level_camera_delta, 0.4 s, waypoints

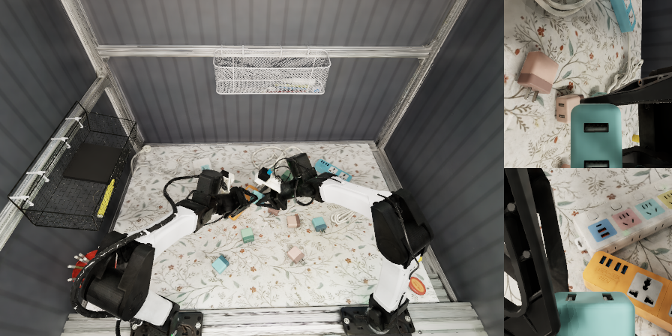R 30 731 466, -84 54 5, 12 10 99, 40. L -5 715 446, 77 51 39, 55 -84 2, 47. Camera 874, 0 77 64, 100 0 0

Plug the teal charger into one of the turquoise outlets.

R500500500500500500460 L512504518502498501499
